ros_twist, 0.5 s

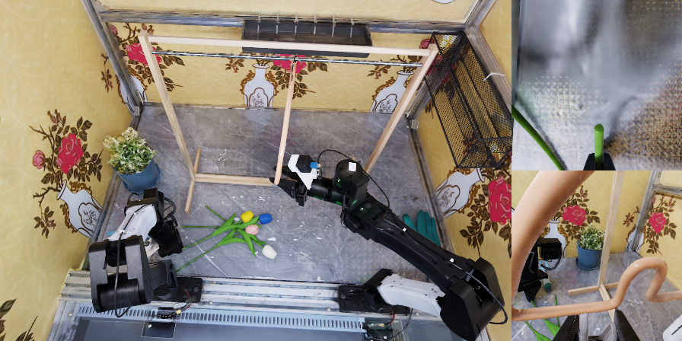R 236 1 309, 34 94 -10, 94 -33 12, 29. L 119 295 20, -10 -24 -97, 87 46 -20, 4. Camera -175 40 981, 53 2 -85, 5 -100 1

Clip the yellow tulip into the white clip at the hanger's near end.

right_twist: {linear: {x: -0.009, y: 0.003, z: -0.006}, angular: {x: 0.00, y: 0.00, z: -0.02}}
right_gripper: {position: 0.000}
left_twist: {linear: {x: 0.064, y: -0.038, z: 0.072}, angular: {x: -0.13, y: -0.32, z: -0.31}}
left_gripper: {position: 0.000}
